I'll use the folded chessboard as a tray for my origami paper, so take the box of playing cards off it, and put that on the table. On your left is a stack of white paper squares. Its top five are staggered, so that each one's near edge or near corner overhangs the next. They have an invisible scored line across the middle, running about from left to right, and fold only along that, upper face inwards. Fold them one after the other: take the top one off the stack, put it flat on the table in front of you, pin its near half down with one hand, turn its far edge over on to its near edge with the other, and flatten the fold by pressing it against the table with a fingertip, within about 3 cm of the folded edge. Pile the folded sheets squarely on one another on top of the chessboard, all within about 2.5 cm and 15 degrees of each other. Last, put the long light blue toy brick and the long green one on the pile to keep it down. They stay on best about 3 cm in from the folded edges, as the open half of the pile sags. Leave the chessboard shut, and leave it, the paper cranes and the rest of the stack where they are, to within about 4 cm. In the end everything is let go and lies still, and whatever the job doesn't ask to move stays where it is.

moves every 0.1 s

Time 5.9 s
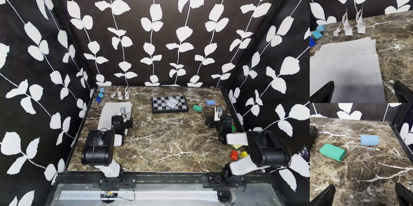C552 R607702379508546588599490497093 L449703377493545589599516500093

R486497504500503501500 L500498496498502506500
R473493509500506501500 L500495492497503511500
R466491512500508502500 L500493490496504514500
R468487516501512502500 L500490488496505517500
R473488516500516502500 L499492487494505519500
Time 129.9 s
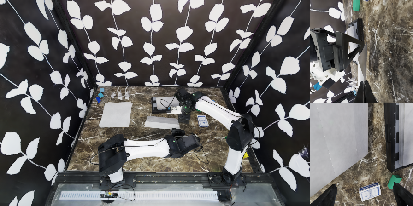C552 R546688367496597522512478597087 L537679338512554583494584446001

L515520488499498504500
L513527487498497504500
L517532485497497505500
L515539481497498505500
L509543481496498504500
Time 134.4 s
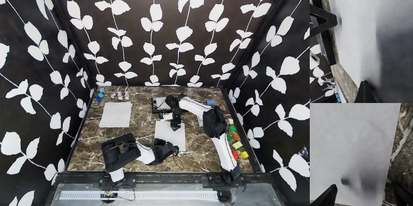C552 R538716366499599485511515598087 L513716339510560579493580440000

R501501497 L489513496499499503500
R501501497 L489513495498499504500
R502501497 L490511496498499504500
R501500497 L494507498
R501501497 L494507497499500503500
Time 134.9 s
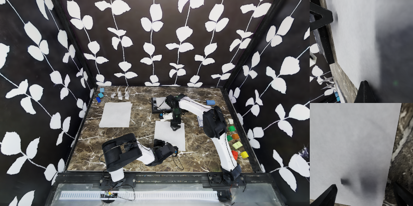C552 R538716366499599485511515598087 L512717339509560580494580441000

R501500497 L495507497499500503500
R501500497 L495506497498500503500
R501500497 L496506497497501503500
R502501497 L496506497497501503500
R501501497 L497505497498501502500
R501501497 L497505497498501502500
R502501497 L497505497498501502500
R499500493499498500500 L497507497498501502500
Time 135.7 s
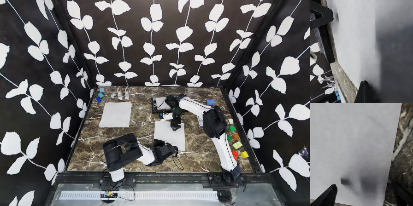C552 R538716366499599485511515598087 L512717339509559580494581441000

R497501489499497499500 L497509497498501502500
R495501485499496499500 L497508497498501502500
R495501482499495499500 L497508497498501502500
R495497482498496499500 L497508496497501503500
R495494484498496499500 L497508497497501503500
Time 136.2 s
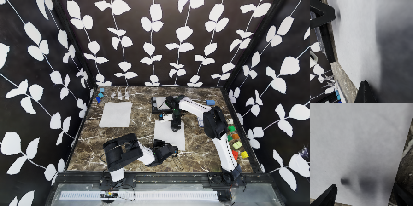C552 R538716364499599485509515598087 L512717339509558581495581442000

R496486485499497500500 L497508497497501503500
R496479484 L497508497497501503500
R496470480 L497508496497501503500
R495461479 L498508496497502502500
R494455480 L498508496497502502500
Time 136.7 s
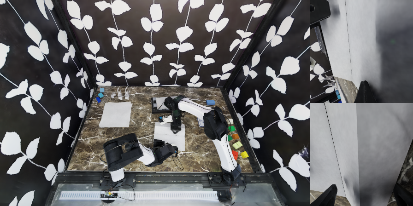C552 R538713359502598482507518598087 L512717339508558581495581442000

R494453482503500502500 L498508496497502502500
R494456482505500502488 L498508496497502502500
R494460482506500501488 L498508496497502503500
R495465487509500501463 L498508496497502503500
R497468493512501501469 L498508496497502503500
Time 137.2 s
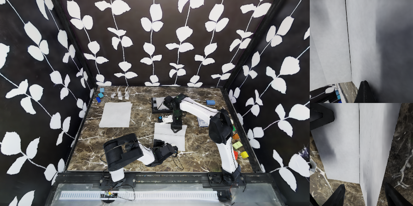C552 R536702352501599484506516598054 L512717339508558581495582442000

R499473498511501501463 L498508496497502503500
R499475501510501501478 L498508496497502503500
R497477504513501501478 L498508496497502503500
R497478503516501500489 L498508497497501503500
R496477494516500501495 L497508497497501503500
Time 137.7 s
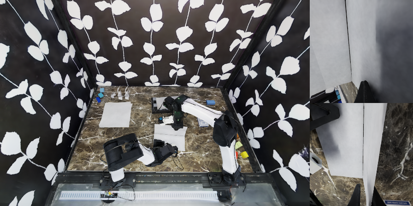C552 R537699349503599490507510599015 L512717339508558581495582442000

R494476489515500502500 L497508497497501503500
R493479486513501503500 L498508496496502502500
R493483486512502503500 L498508496496502502500
R494486493511502503493 L499501496496502503500
R494487500511502503493 L500494495496502503500
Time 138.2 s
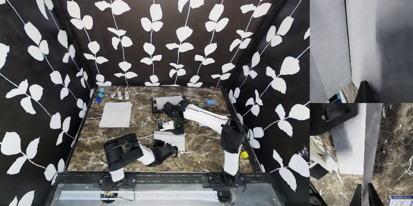C552 R537697341504600495506505600010 L511717339508558581494581442000

R493486507511502504488 L500488494496502503500
R494487508511501504492 L501482495497502501500
R495489506510501504500 L489479499
R495491506510501504500 L478476502
R494493506511501504500 L470475505503500496500
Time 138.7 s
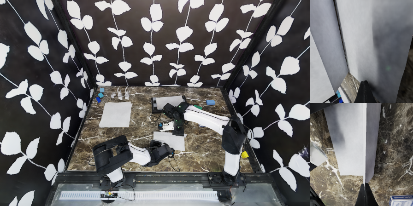C552 R537698340504600498507502600001 L504716335506565576488576436000

R493494507511500504499 L467473508504500495500
R493494507511500504499 L469472510505501495500
R492493508511500504499 L470472510505502495500
R492492505514501504499 L471474513501500495500
R492491502517500503499 L471476516496499495500
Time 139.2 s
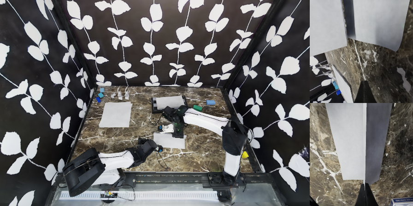C552 R537702339505600501506498600001 L486711337504567575493575434000

R492490500520500504499 L469479517492498495500
R490488502521501504499 L469480516490499496500
R490488505522502505499 L472477517489500495500
R490489506522502505499 L475474519490501494500
R490493503526502504499 L493475521489500494500
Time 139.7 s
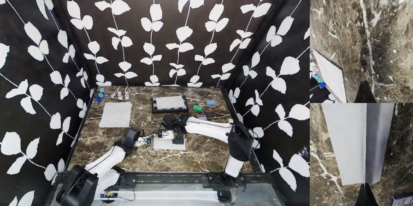C552 R537704335507599514503485599001 L469711340497580560503560420000

R490496501531502504499 L511478521487500494500
R488498499534502505499 L525481522485499494500
R489499499536503505499 L524482523485494494500
R490499504532503505499 L532484517490493494500
R492499507528503505499 L540487511494494495500
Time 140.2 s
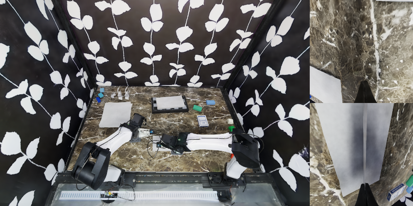C552 R536709329506588547501453588001 L475709345498594535510535407000

R495500508524503504499 L547490506496495495500
R496498507518503504499 L534488508500495495500
R496501504516503503499 L534487512502493495500
R495504502516503503499 L539486513502493495500
R495508500518502503499 L548488515501494495500
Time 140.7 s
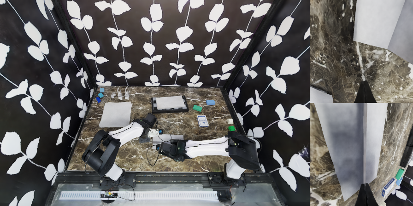C552 R536710330507577564502436577001 L489711342498597524513524404000

R496507499513502503499 L539487515503495495500
R497505500508501503499 L535487514503494495500
R497504500503501503499 L534488512502495495500
R498503499501501503499 L538488513502495495500
R497503498500501503499 L537488512502496495500
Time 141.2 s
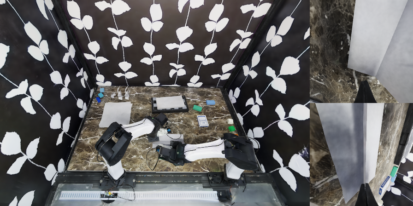C552 R535710330507570571502429570001 L501713343497598519517519403000

R497503498500501503499 L532488511503496495500
R497503498500501503499 L523487513504497495500
R498503498 L517491512503498497500
R498503498 L514494512503499498500
R498503498 L514496513503500498500
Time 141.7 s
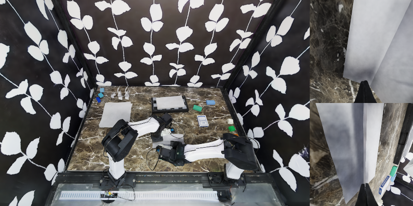C552 R536710330507569572502428570001 L505714342495599514520515403000

R498503498 L514495512503500498500
R498503498 L514494513503500498500
R498503497 L515494514503501498500
R498503497 L515494514503501497500
R498502498 L514492513504501497500
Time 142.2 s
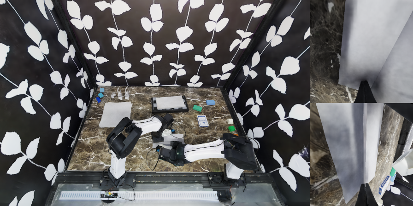C552 R536711330507569572502428569001 L505717342492599511520512403000

R497503497498500502499 L513491513505501496500
R497503497 L513491513505501496500
R497502497498500502499 L513491513505501496500
R497503497 L513491513505501496500
R497503497 L513491513505501496500
R498503497 L512491512505501496500
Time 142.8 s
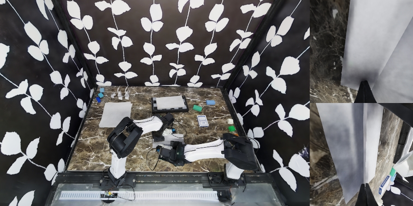C552 R536711330507569572502428569001 L506717343492599511520512403000

R497502497 L509492509505501496500
R497502497 L505495506503500498500
R497503497 L502496504
R498503497 L501497502
R498502497 L500497502
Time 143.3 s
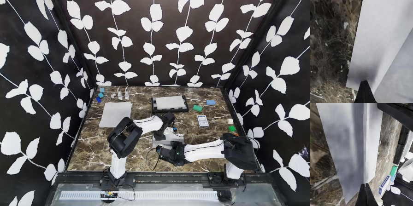C552 R536711330507569572502428569001 L509715345495599514520515403000

R498502498 L499498501
R497502497
R498502497
R498502497
R497502497
R497502497
R498502497
R498503498
R498502497 L500504502499500500500
R498502497 L500508503498500501500
R498502497 L501511504498501502500
R497502497 L500511503498501502500
R498502497 L498515501496500503500
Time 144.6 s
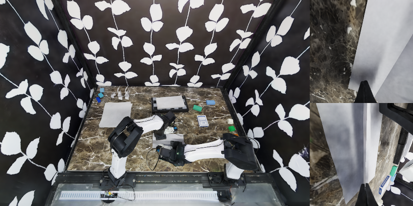C552 R536711330507569572502428569001 L510715346495599514520515403000

R498502497 L497517501496500504500
R498502497 L497518502495500504500
R498502497 L496519502495500504500
R498502497 L496517501495500504500
R498503497 L495516499496500503500
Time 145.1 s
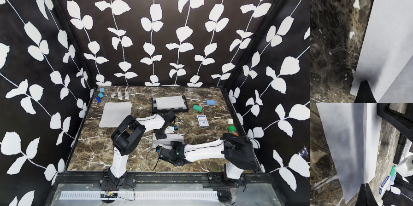C552 R536711330507569572502428569001 L510717348494599513519514403000

R498502497 L494516497496500504500
R497502497 L494515497496500503500
R498503497 L494515497496500503500
R498502497 L494515497496500503500
R498503497 L494515497496499503500
R498502497 L494515497496499503500
R498502497 L494515497496499503500
R498502497 L494503497497499503500
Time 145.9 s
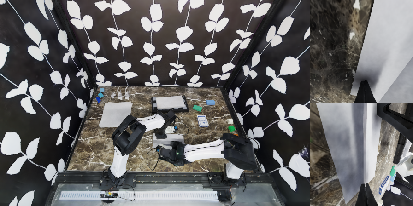C552 R536711330507569572502428569001 L511717348494599513519513403000

R498502497 L494492497497499503500
R498502497 L482483498498499503500
R498502497 L472476500501500502500
R498502497 L460476501503500501500
R498502497 L453477500505500501500
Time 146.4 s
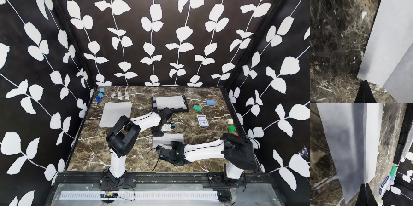C552 R536711330507569572502428569001 L503711349493599514521515403000

R498503497 L450484500506501502500
R498502497 L463492499504502502500
R506490500499500502499 L466493502505503501500
R515478502 L466491504507503501500
R523467504500499501499 L459489504508502500500
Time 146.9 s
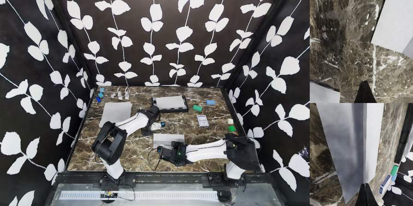C552 R537710330507570571502429570001 L489707349492598519521520404000

R517465506 L468490504507502500500
R518458513506499500499 L474492506509504501514
R521454518508499499499 L477496506511505501510
R525448521509498498499 L473497506513505501507
R523445529511498498499 L473495510516505501513
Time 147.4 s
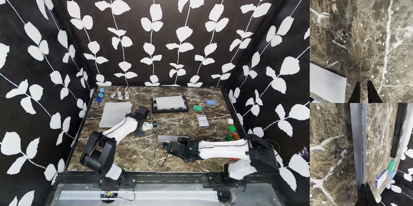C552 R545699331504573569504431572001 L475704350492595530519531407014

R519447535512497497499 L479494514519506502513
R516452537512497496499 L484495515519507502508
R509454542512497496499 L485495516519507502515
R502452546513496498499 L485494517520506501515
R497449551514496499499 L485493517521506501508
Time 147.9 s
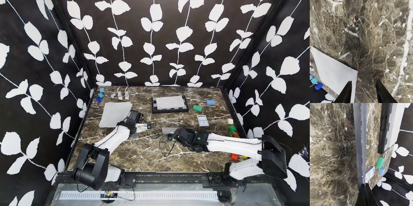C552 R551691343506570571499429570001 L467704353493587548512549414037

R495453542514496501499 L490493515517505501500
R493455543514496501499 L491492516517505501515
R494458546514497500499 L490492517518506501515
R495455554514498500499 L486493515520506501508
R495459544513499500499 L491492513517505500500
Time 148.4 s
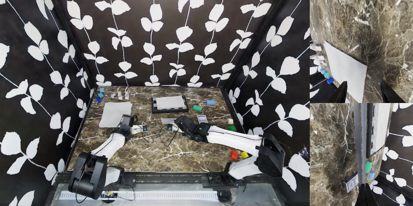C552 R550685357503566575496425566001 L460704356492578563507563423052

R494462544513499500499 L494490514517506499515
R494464547513499500499 L495489516518506499515
R495464555513499501499 L491492515519506499508
R497464545512500501499 L495492512516506500500
R494465545512500501499 L498492512515506499500
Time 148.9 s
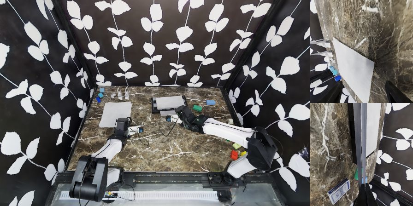C552 R549683370502564577494423564001 L456705358493569572504573431066

R493467547512500501499 L500492512515506499500
R493470555512501501499 L498496510515505499500
R498471546512502501499 L499498508511504499500
R497470546512501501499 L501501507510504499500
R496469548512501501499 L501501507509504499500
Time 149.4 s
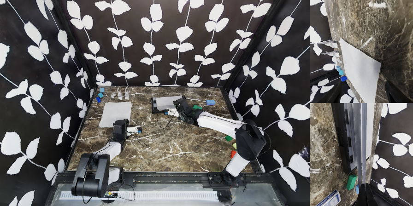C552 R545684384500563578493422562001 L454705361496560580500580440066

R495469557512502501499 L501506504509503499500
R498470548511502500499 L501504503507503499500
R499475544511502500499 L501504504508503499500
R499478540511502500499 L500502505509503499500
R500480541511502500499 L500505503508502499500
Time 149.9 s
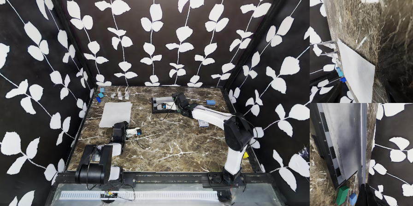C552 R542686397499561579493421561001 L453710361497557582499582443066

R502478534511503500499 L502502502508502499500
R503478525511503500499 L503496504507502498500
R503478520511503500499 L502496501505502498500
R504479518511503500499 L502497500504502499500
R505482517510503500499 L502497499503501499500
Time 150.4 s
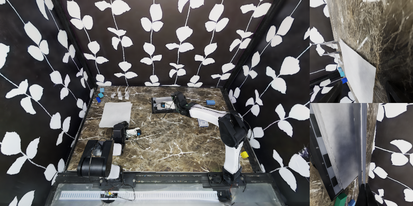C552 R540690402498560580493420560001 L453710362498553585499585447066

R507484516509504500499 L503499499503501499500
R508487514509504499499 L502499499
R509489513508504499499 L502499500
R509489513508504498499 L502498500
R509486513508504498499
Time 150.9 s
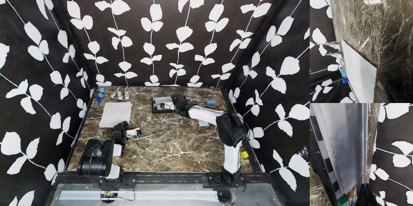C552 R540693403497560580493420560001 L453710362499551586499586449066

R509482513509504499499
R510480513508504499499
R510480513508504498499
R510478513508505498499
R509478512508505498499
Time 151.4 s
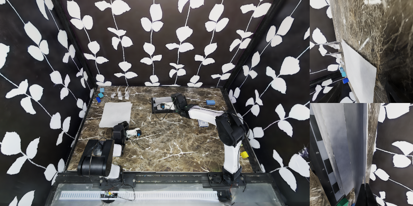C552 R540694404497559581493419559001 L453710362499551586499586449066

R508479511508505499499
R506481510507504499499
R503484507505503500499
R501487505503501500499
R500492502
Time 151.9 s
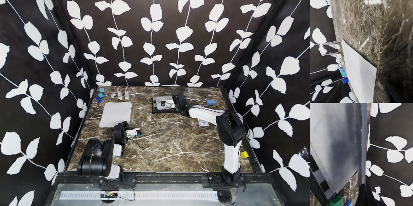C552 R542690407501554584494416554001 L453710362499551586499586449066

R500496500
R500498499
R499498499
R500499499
R500498499
R499499499
R499499499
R499499498
R499499499
R499499499
R499499499
R499498499
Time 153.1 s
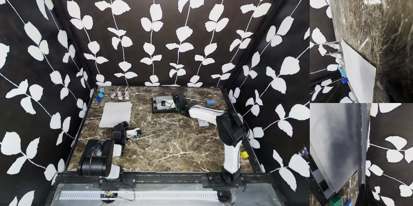C552 R542690407502554584494416554001 L453710362499551586499586449066

R499498499
R499498499
hold
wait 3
R500508500 L500504501500501500500
R500514500 L500508502
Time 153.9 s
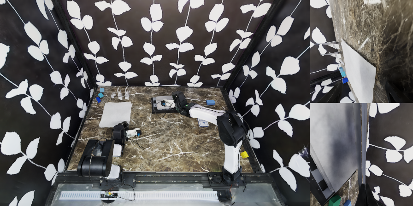C552 R542689407501554584494416554001 L453710362499552586499586448066

R500520499 L500508507
R500526499 L501505511
R501526498 L501505508
R500528497 L501505509498502500500
R500529496 L501505508498502500500
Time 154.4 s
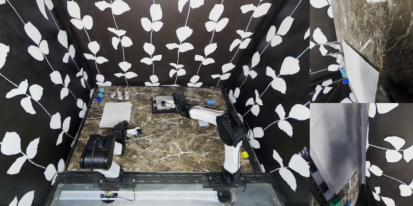C552 R542690406500552585495415552001 L453711364499550587500587450066

R501532494 L501505509497502500500
R501531495 L501505508497502500500
R501531496 L501504508497502500500
R501530497 L501502509
R502533496 L501501510
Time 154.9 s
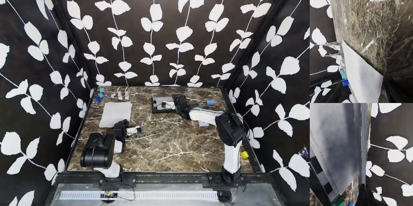C552 R543693406500552585495415552001 L453711366499551586500586449066

R502533496497501498499 L501500510
R501530496497501498499 L501500509
R501527497 L501501507
R501524497 L501502506
R501524497 L501501505
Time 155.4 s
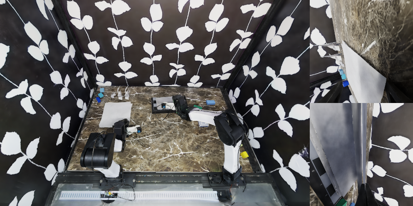C552 R543695406500552585496415552001 L453711367499552586500586448066

R501525496497501498499 L501501506
R501525496497501498499 L501500506
R502523496497501498499 L501500505
R501514497 L501500502
R500503499
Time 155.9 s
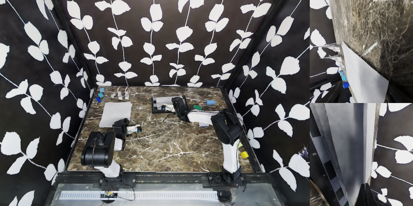C552 R543700405501554584496416554001 L454711368500552585499585448066

R501502499
R501503499
R501502499
R501502499
R501502499
R501502499
R501502499
R501502499
R501502499
R501502499
R501502499
R501502499
R501502499
R501502499
R501502499
R501502499
R501502499500500499514 L499500500500500500486
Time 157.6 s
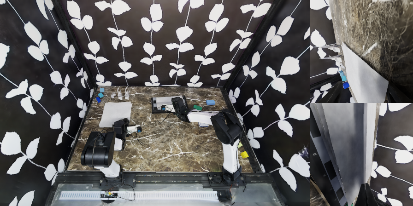C552 R543700405501554584496416554002 L454711368501552585499585448063

R501502499500500499511 L499500500500500500486
R500501500500500499508 L500500500500500500492
R497494503
R496489504503500503500
R496489505503500503500
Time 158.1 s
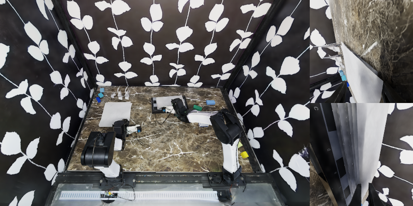C552 R544704403503556583493418556012 L453711368500552585499585448053

R496485500503500503500 L501500500501500500481
R497480496503500503500 L501500500501500500481
R498470486503500503500 L501500500501500500472
R500460476503500503500 L500498501501500500481
R503453469502501503500 L500495501501500500474
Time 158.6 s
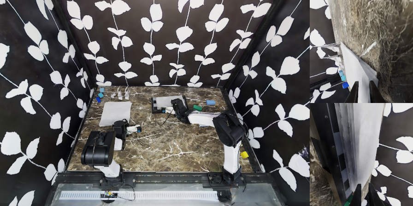C552 R543698399502555583492417555012 L453711368500552585499585448011

R505453467501501503500 L500493501501500500483
R506467474499502503500 L500493502
R509478473491503503500 L500486503
R510485471484504503500 L500479504
R508487471480504504505 L503467502
